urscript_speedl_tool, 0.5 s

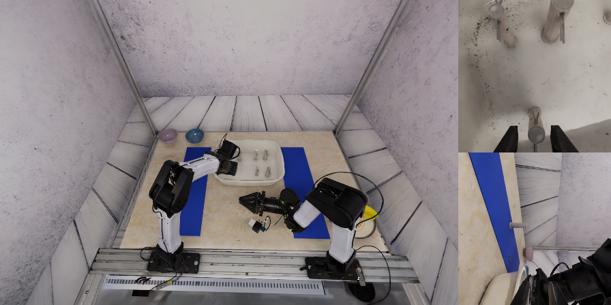R 28 735 371, -98 3 21, -2 -100 2, 14. L -29 800 581, 16 86 48, 96 -1 -29, 28. Camera 862, -3 76 65, 100 4 0

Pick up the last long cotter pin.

speedl(in_tool([0.000, 0.000, 0.000, 0.00, 0.00, 0.00]), a=5) # right
rq_move(213) # right
speedl(in_tool([0.045, -0.048, -0.113, 0.04, -0.18, -0.15]), a=5) # left
rq_move(173) # left
